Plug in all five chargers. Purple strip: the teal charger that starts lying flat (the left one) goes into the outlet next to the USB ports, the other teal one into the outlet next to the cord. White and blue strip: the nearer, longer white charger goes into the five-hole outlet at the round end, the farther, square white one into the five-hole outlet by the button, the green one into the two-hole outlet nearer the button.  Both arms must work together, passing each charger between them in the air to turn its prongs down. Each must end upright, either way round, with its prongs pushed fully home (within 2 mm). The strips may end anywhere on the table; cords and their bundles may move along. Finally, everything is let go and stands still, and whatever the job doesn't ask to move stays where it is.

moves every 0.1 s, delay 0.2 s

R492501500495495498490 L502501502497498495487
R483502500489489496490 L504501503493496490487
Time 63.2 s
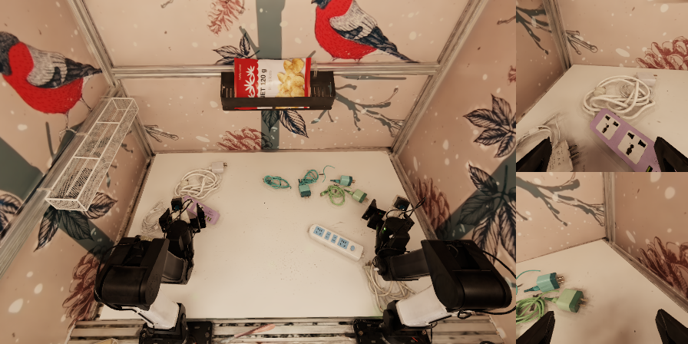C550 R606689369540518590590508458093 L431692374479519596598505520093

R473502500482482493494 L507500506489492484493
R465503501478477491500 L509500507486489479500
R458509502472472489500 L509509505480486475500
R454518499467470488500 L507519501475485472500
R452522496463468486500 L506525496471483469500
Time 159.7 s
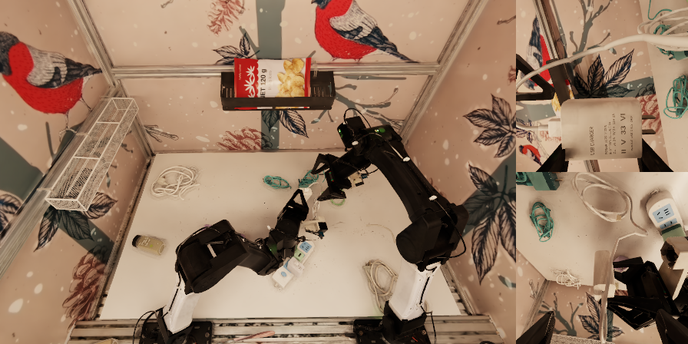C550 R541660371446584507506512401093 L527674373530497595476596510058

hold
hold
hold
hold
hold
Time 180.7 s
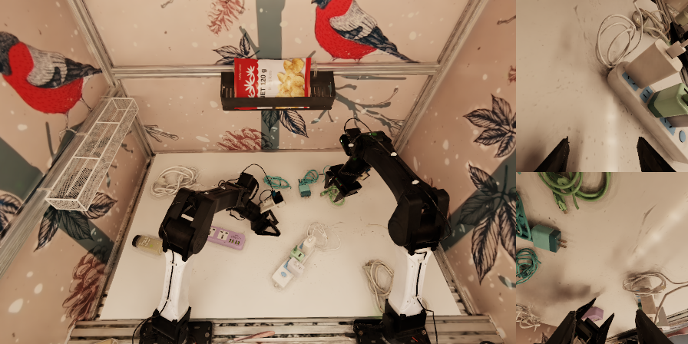C550 R561684381469595501538513408054 L513708358578558476503457410061

R551522565509526508500
R550520565509526508500
R546517559509524507500
R542515553508522507500
R534510543507518506500
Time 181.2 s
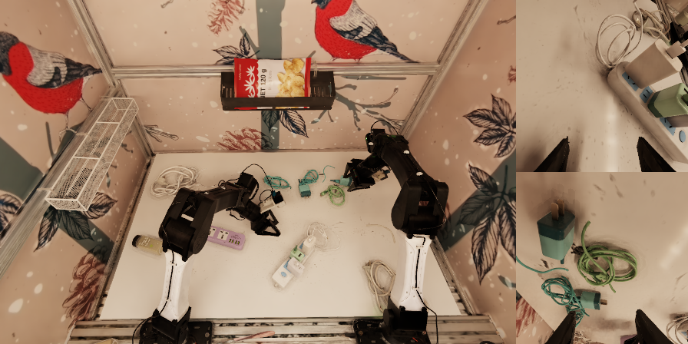C550 R585698404466592518503520402054 L513708358578558476503457410061

R529506537506515505500
R519500525505511504500
R511496515503507503500
R506494507502504503500
R504493506502503503500
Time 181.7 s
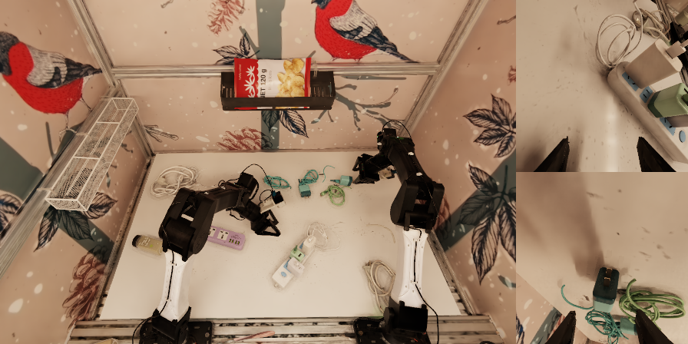C550 R595704415467590527486524404054 L513708358578558476503457410061

R504495503501503502500
R504496503501503502500
R505497502
R504497502
R503498502
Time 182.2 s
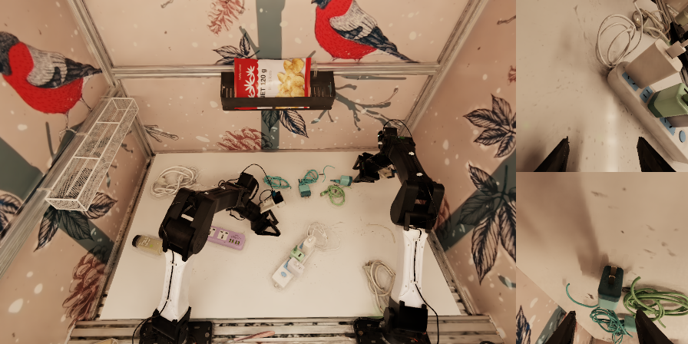C550 R595703416466590529484524404054 L513708358578558476503457410061

R501498502
R499498502
hold
hold
hold
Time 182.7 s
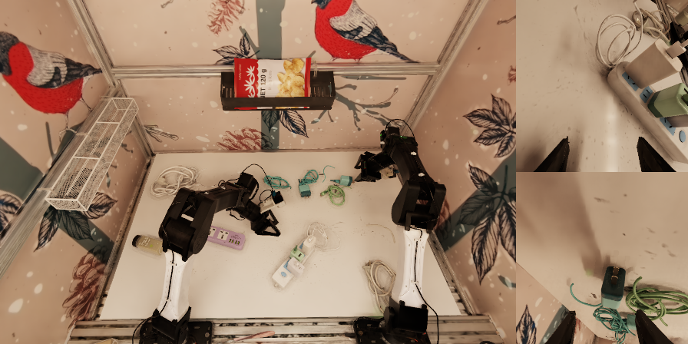C550 R596702417466589530483525405054 L513708358578558476503457410061

R493509498498500500500
R488517497496500501500
R485527499496500501500
R483534501495500501500
R482535503496500500500
R485531504
R490520502
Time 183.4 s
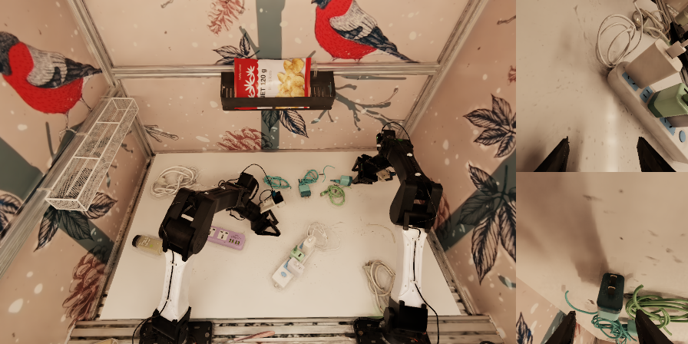C550 R594708417465590528481522404054 L513708358578558476503457410061

R495511501
R498507500
R498506499
R498506498
R498506497
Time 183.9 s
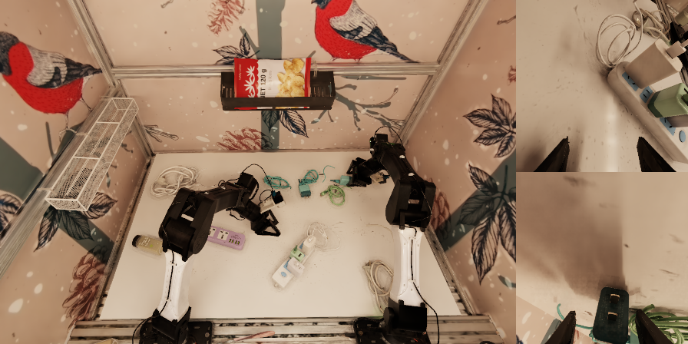C550 R591713419465589527481522404054 L513708358578558476503457410061

R498506497
R498505497
R499502499
hold
hold
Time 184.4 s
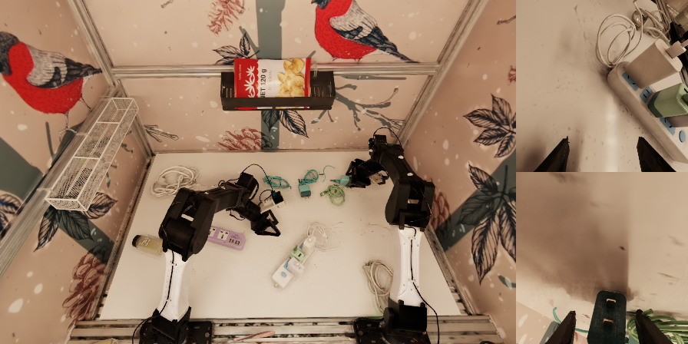C550 R590714418465590526481521404054 L513708358578558476503457410061

hold
R501500499500500500460
R500500500500500501460
R500499500500500501465
R500499500500500500473
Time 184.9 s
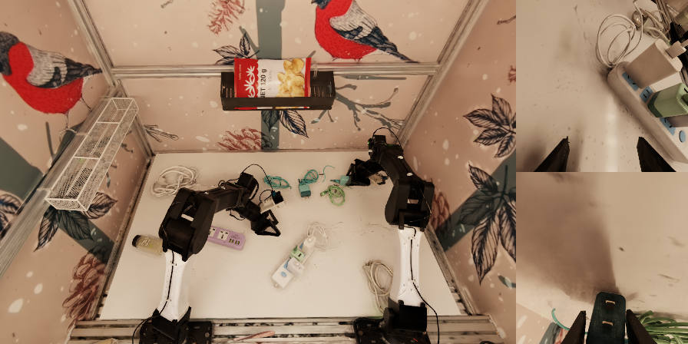C550 R590714418465590526481521404029 L513708358578558476503457410061

R501499500500500500473
R501499500500500500473
R501485499502500500490
R502471498503500500490
R494450499509497502490
R486429499515495504490
R466419503526490507490
R447415509535485511490
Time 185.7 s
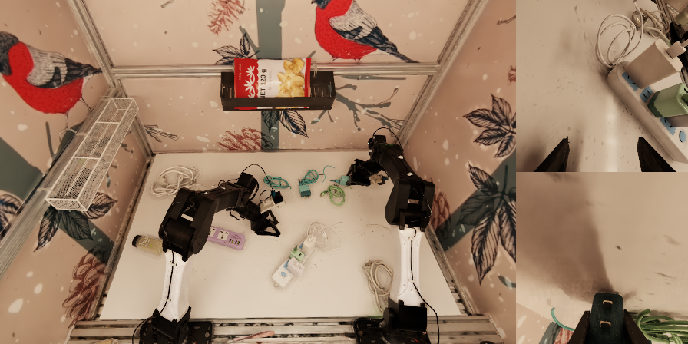C550 R590712416465590526481520404029 L513708358578558476503457410061

R432421514542480513490 L499490505505494498533
R426427519545478515490 L498479510509489496533
R429432513546477515490 L496462519515481494518
R434431506547476516490 L498440533524476490500
R436426497549475515490 L500427543530472488500
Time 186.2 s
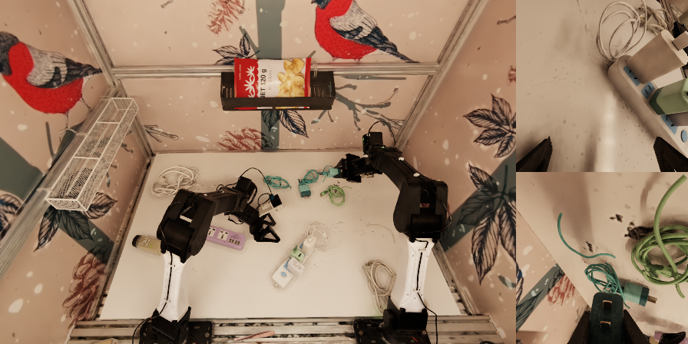C550 R570696414450575543493546412029 L512710356578559479509456411092

R436421492551474516490 L500424546531469487500
R435418487552473516490 L499425548531466487500
R434417484553472516490 L497424547532465486500
R436418481552473515490 L496421546532465486500
R438419477552473515490 L496417543533466486500
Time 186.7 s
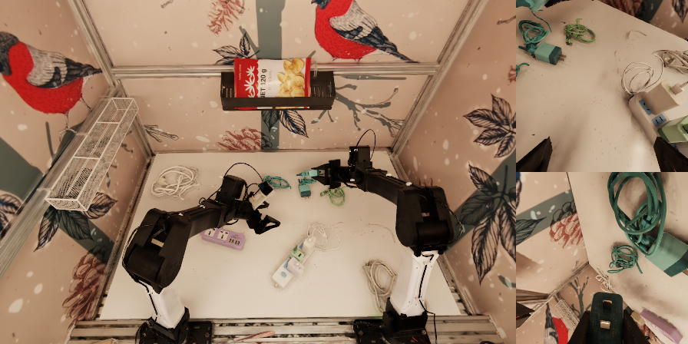C550 R543685407424542550503579439028 L509691368582550527541482410092

R444421476549475515490 L495419539531468486500
R451425476546477514490 L493424535529470487500
R461436478540481512490 L492433529525474488500
R468451480534484510490 L491439524522477489500
R480467486524489507490 L492449516517484491500
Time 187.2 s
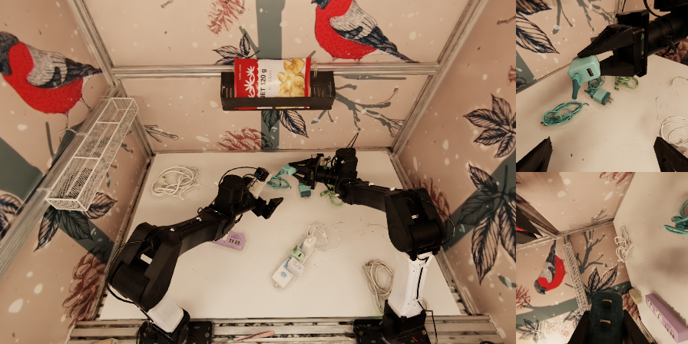C550 R521668399408509538502598481028 L509673380570530565567500426092

R490476492517493505490 L494457510514489492500
R497477496512496504490 L496463505511494493500
R499478497511497503490 L499466502510496494500
R500480498509497503490 L500468500509497494500
R500481498509498503490 L500469500509498495500
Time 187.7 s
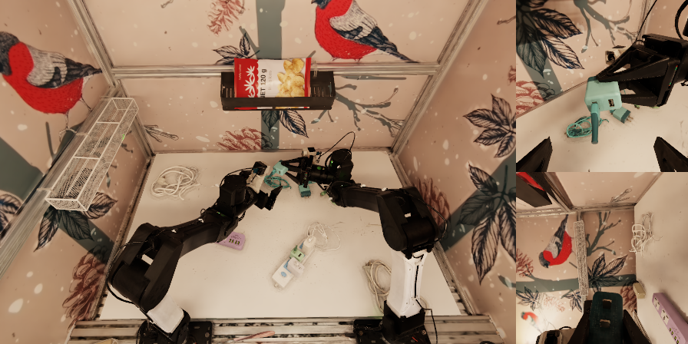C550 R517664396405500532498600494028 L507669384563522575576504435092

R500483499508498502490 L500472500508499495500
R500487500506499501490 L500480500506499497500
R501490501504500501490 L500491501503500498500
R501494501 L501498500
R501497501
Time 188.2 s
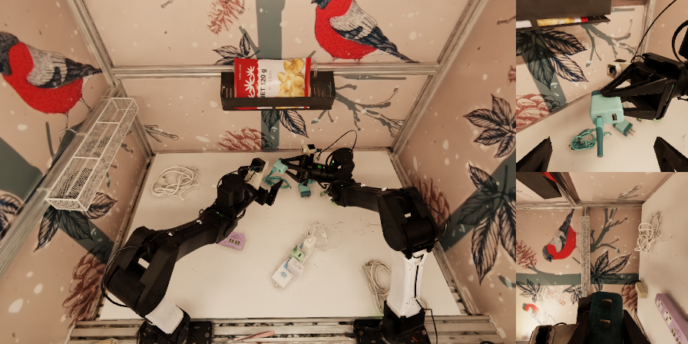C550 R516661395404497529497600500028 L507661384562513577577505437092

L501502500
L501503500
L501503500
L501502500
L501502500
L500502500
L500502500
L500502500
L500502500
L500502500
L500502500
L500502501
L500502501
hold
L505504504496500496474
L511505509493500492474
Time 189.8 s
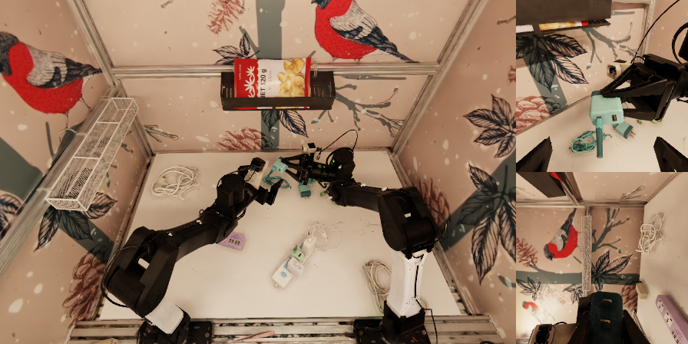C550 R516660395404496529496600502028 L507660384562512577577505437092

L516506515492500490485
L520506517493500490500
L521503518495500493500
L521500518498500495500
L517497518500500496500
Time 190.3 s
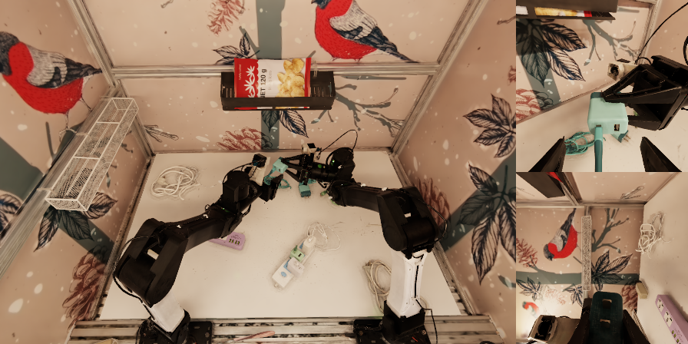C550 R516660395404496529496600502028 L512664389563515577578493438067

L514500515
L509502510
L506502505
L504500502
L503500501
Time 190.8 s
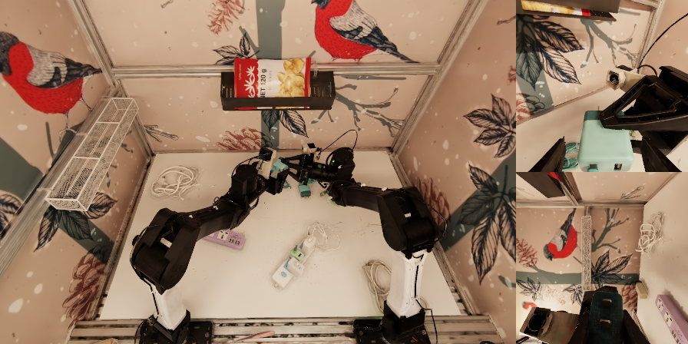C550 R516660395404496529496600502028 L516663394563513576577490438067

L503500502
L503500502
L503499502
L502498501
L501497501
L500497501
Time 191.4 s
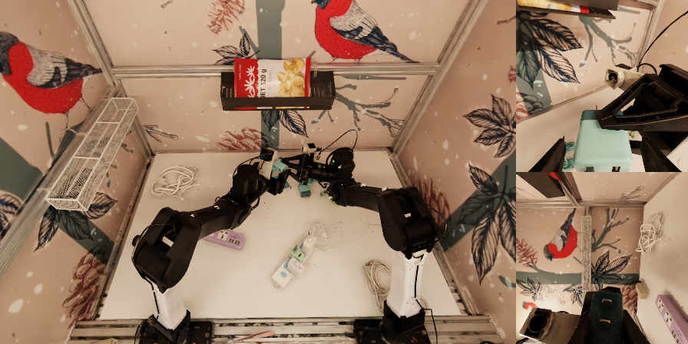C550 R516660396404496529496600502028 L517664394564514576577490437067

L499498501
hold
hold
hold
hold
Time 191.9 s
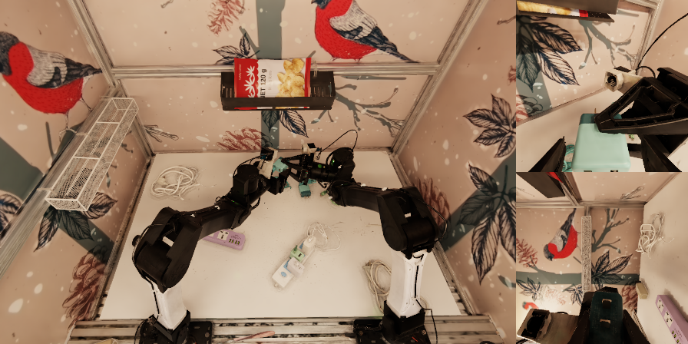C550 R516660396404496529496600502028 L517663394564512576577490437067

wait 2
L500501500500500501460
L500501500500500501460
L500501500500500501460
L500501500500500500461
L500501500500500500461
L500501500500500500461
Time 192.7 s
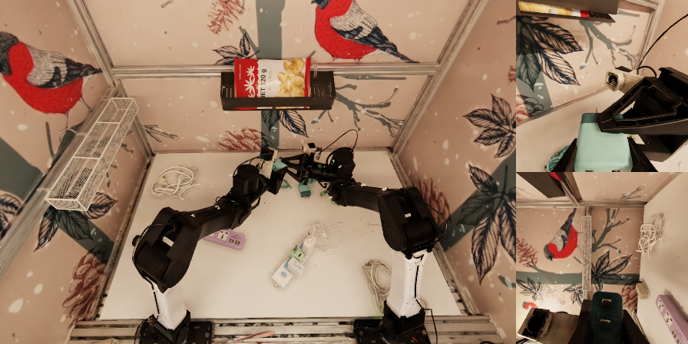C550 R516660396404496529496600502028 L517663394563512576577490437041

R500500500500500500515
R500500500500500500515
R500500500500500500514
hold
hold
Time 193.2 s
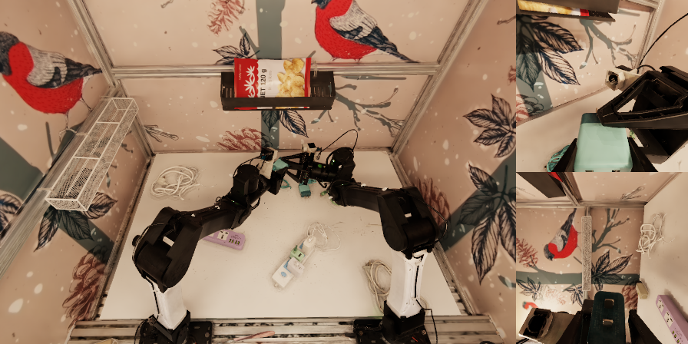C550 R516660395404496529496600502042 L517664394563513576577490437041

hold
R516502496
R532502491
R544508485500499495500
R550515482500499491500
R533522484500497485500 L492502496495499503490
R514530485499496481500 L485504492491498506490
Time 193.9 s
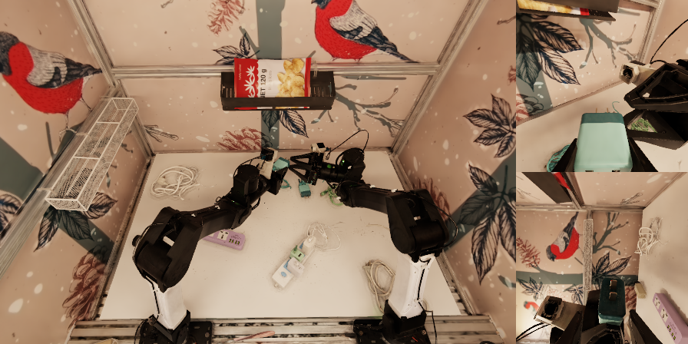C550 R526658394405497532498600504042 L517664394563513576577490437041

R502540487497496476528 L472509486483497510490
R498543488497496473528 L462509480477497513490
R499547489498498467514 L453512476472496516490
R501550488499499463500 L450518474468496518490
R507558493499499456500 L450524469465496520490
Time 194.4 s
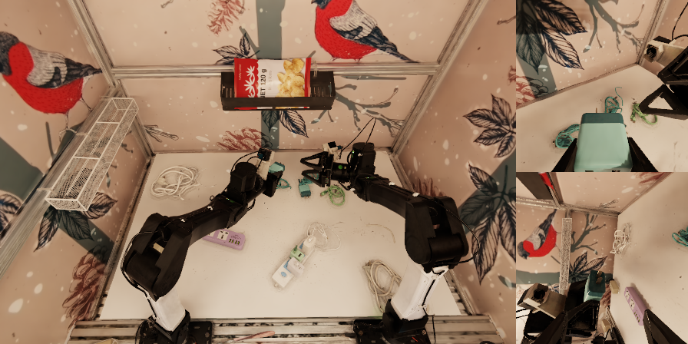C550 R533664393408521534525596509069 L509666391558532575581489442041

R513564497498499451500 L450529464463497521490
R520570502498499448500 L447531459461498522490
R524582505495499445500 L444531456460498522490
R527591503492500444500 L442530453458498522490
R529588503492500445500 L441534450456498523490
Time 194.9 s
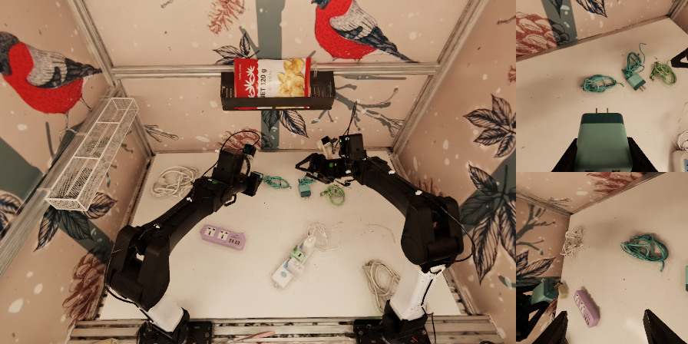C550 R535673396428557540566573516069 L492670385543565563587489453041

R529576501493500450500 L439540446452497524490
R529565502495500454500 L436541442450497525490
R526555501495501461500 L435536440451497525490
R523549500495501467500 L435530440452497525490
R517539496494501477500 L446532444459498521490
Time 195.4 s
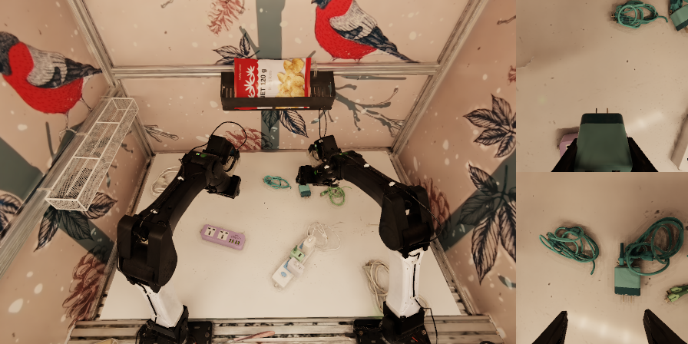C550 R542695401476588540597520515069 L470680375516596524593493464041

R513531494494500485500 L457536451466499517490
R508525492493500491500 L472536459476500511490
R504523492493500495500 L482536468483500507490
R502523491493500496500 L489524475488500504490
R501525490493500497500 L492513483492500503490
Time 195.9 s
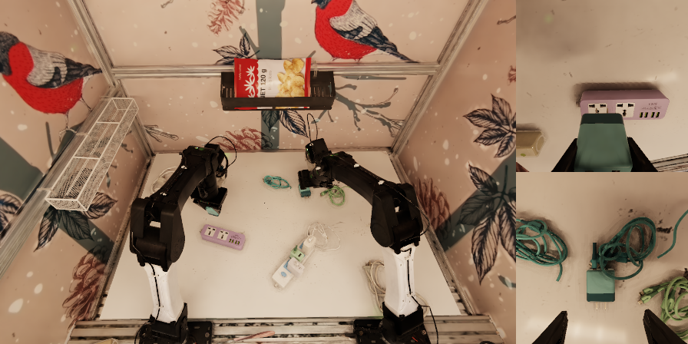C550 R546699402491591540599504514069 L457691366499600496595500468041

R501523491493500497500 L493505486493500502490
R500517492495500498500 L493503485492500502490
R500509494497500499500 L492503482491500502490
R500502497 L492503482491500502490
L493503482491500502490
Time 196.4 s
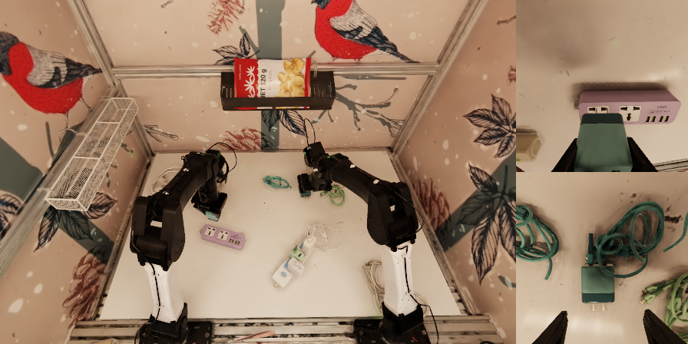C550 R546705401494593535599501514069 L456695365498600495595500468041

L494502484492500502490
L496502488494500501490
L498501492497500501490
L499500496
R500498501
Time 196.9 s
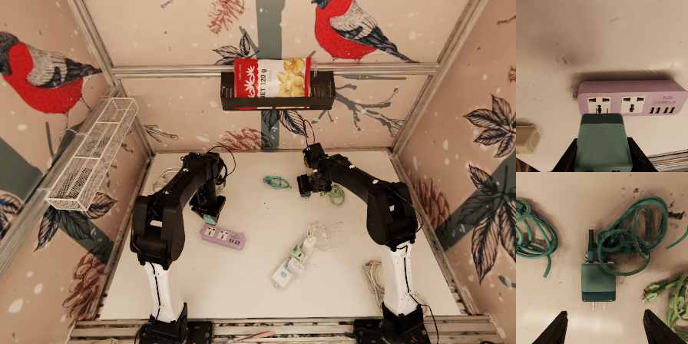C550 R546706400494594534599501514069 L454696361496599487595500468041

R500497501 L501498502
R499497501 L501498502
R500497501 L501498502
R500497501 L501498502
R500498501 L501498502
R499498501 L501498502
R500498501 L501498502
R500498501 L501498502
R500498501 L501498502
R500498501 L500498502
R499498501 L500498502
R500498501 L500498502
R500498501 L501498502
R500498501 L499504501500500500490
L498509501499499501490
L498511501
L498512499
L498513498
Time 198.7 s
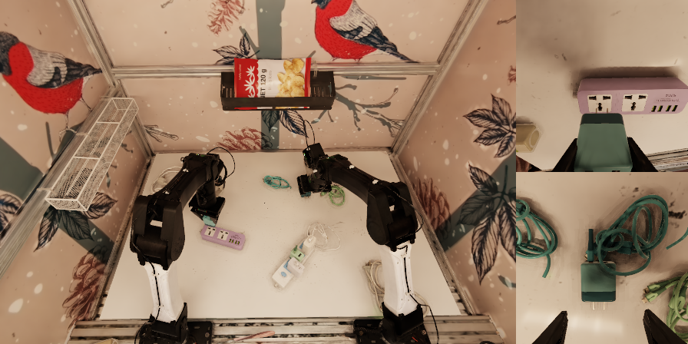C550 R546706400494594534599501514069 L454696361495599487595500468041

L498514496497499501490
L498513496497499501490
L498512496497499501490
L498511496497499501490
L499510496496499501490
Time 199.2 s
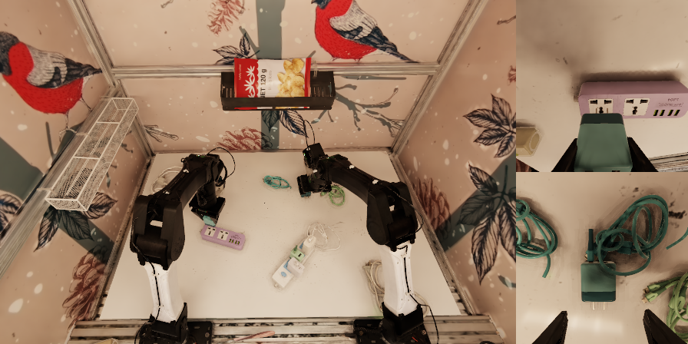C550 R546706400494594534599501514069 L454697362495599488595501468041

L499510496496499501490
L499509496496499501490
L499507496
L499503498
hold
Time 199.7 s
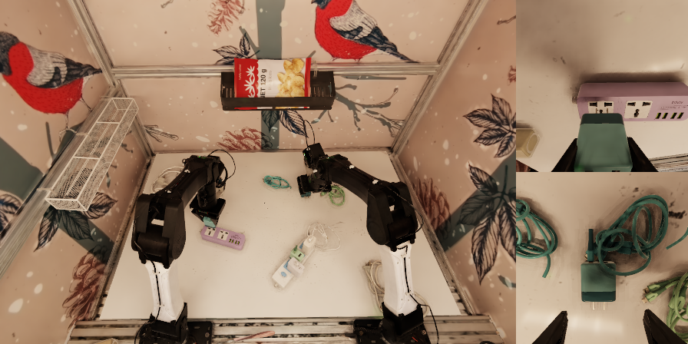C550 R546706400494594534599501514069 L454700361494599485595501468041

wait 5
L499501500
L499503500
L499503500
L499503500
L499503500
L500502500
L500502500
L500502500
L500502500
hold
hold
hold
hold
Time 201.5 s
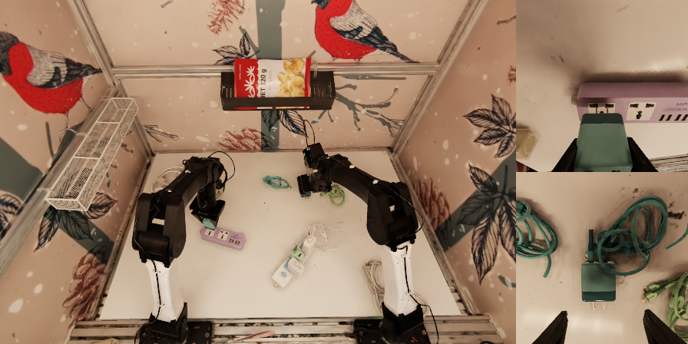C550 R546706400494594535599501514069 L453701361494599485595501469041

hold
L500502500
L500503500
L500504500
L500505500
L500505501
L500504501
L500503501
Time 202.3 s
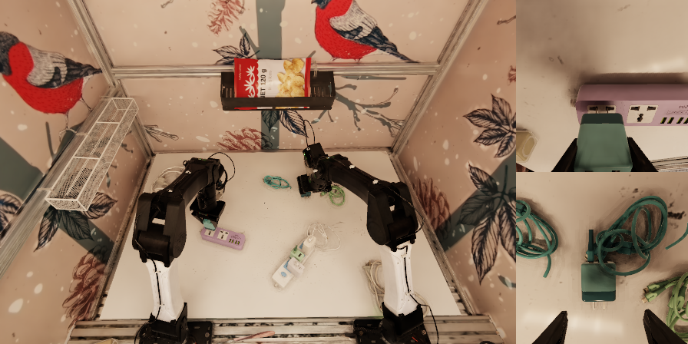C550 R546706400494594535599501514069 L453702361494599484595501469041

hold
hold
hold
hold
L500501500
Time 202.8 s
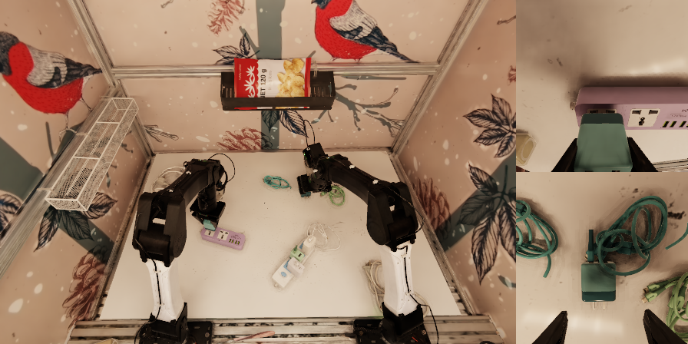C550 R546706400494594535599501514069 L453703361494599485595501469041

L500503500
L500504500
L500505501
L501506501
L501506501
L501507500
L500508500
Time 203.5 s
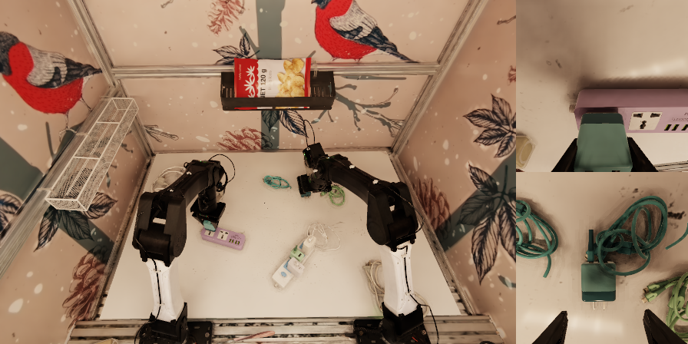C550 R546706400494594535599501514069 L453704361494599485595501469041

L500510500
L501510500
L501510501
L501509501
L501511501
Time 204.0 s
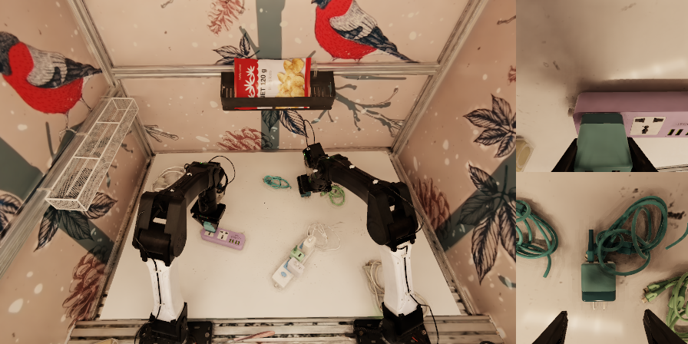C550 R546706400494594535599501514069 L453706361494599485595501469041

L501512501
L501514500
L500515499
L500517499
L500500500
L500500500500500500490
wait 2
R496509501 L500501502501500500521
R493517502502500500500 L501501502501500500521
R493527506 L500485502501500500520
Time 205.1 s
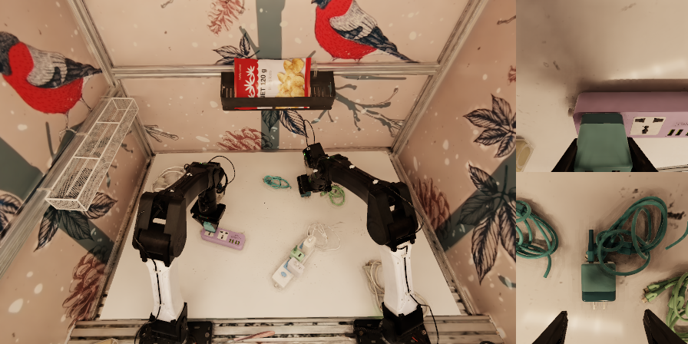C550 R546705400494594535599501514069 L453706360494599485595501469041

R493537507 L500470501
R495542505 L504445499501502498532
R497548504497500498500 L508425498501504495532
R498543499496500497500 L526425488503515485518
R499534497496500498500 L543430476504524475500
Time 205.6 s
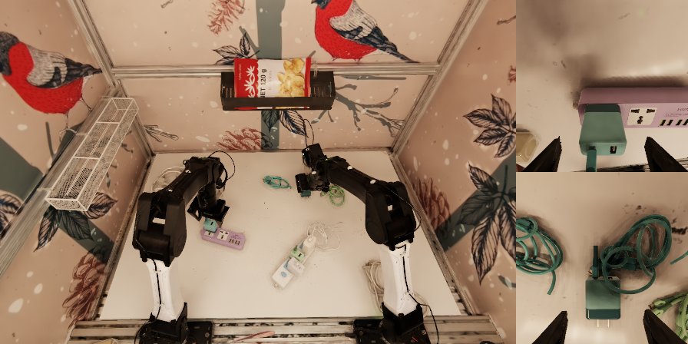C550 R544709405492591540599503514069 L454697363495599487595501468092

R500527495496500498500 L557442467504532467500
R500525494496500498500 L568447469505536462500
R501526493495500497500 L576454477507537458500
R501526493495500497500 L580458482509536456500
R501524493495500497500 L580460484510534456500
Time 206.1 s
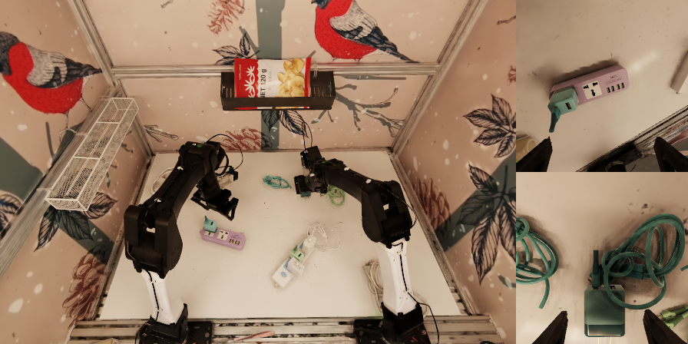C550 R544711406492591541599503514069 L470678357523597488576475440092

R501518493497500498500 L579460487511533455500
R501508496 L572460491511529458500
L565462493511526461500
R500497502 L554469495509521467500
R500497501 L546475495506518472500
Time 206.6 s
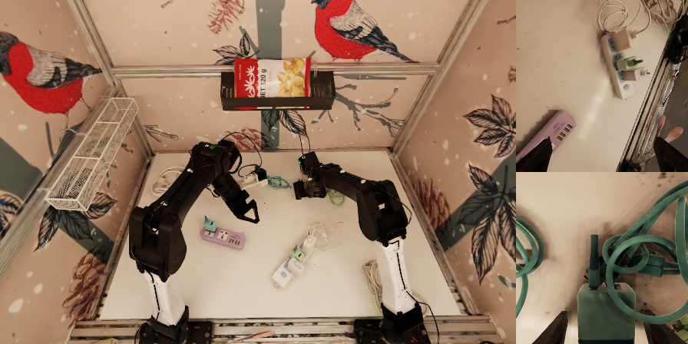C550 R544718403493593536599501515069 L494670352556580479533455417092

R500497501 L533479497505512479500
R500497500 L523481499504508485500
R500498500 L515482498503505489500
R500498500 L512484499503504491500
R500498500 L511486498502503492500
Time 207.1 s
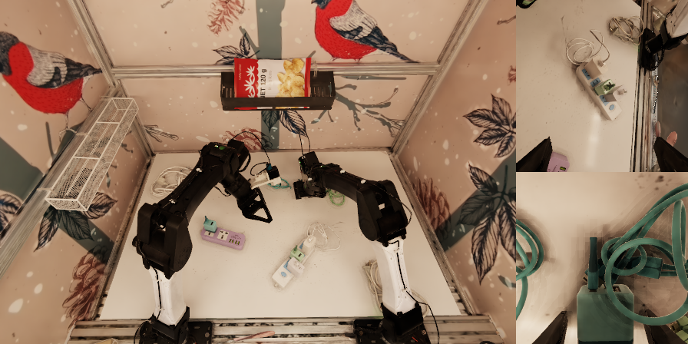C550 R544718404494593537599501514069 L503667351567570474515454413092

R500498500 L511487498502503492500
R500498500 L509488498501502494500
L507491499501502495500
L504495500501501497500
hold
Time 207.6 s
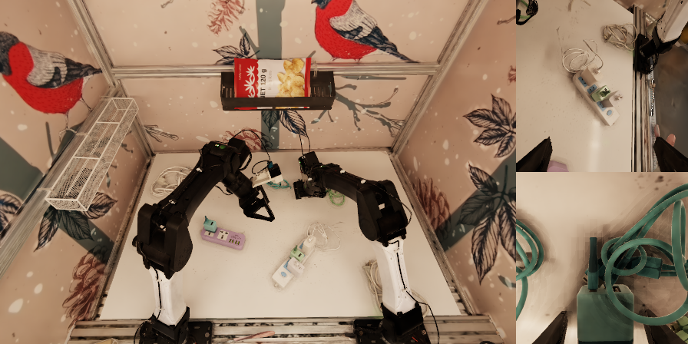C550 R544718404494593537599501514069 L505665350570566473510454412092

R500498500
R500498500 L499502500
R500498500 L499502499
R500498500 L499502499
R500498500 L499502499
R500498500 L499502499
R500498500 L499502499
R500498500 L499502499
R500498500
R500498500
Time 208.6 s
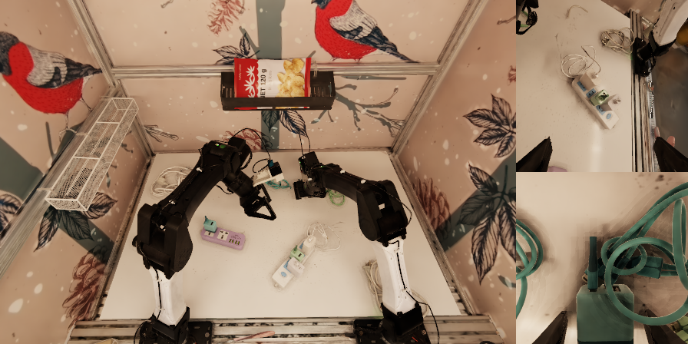C550 R544718404494593537599501514069 L506664351571565473508454411092

hold
hold
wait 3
R500498500500500500460
R500499500500500500460
R500499500500500500460
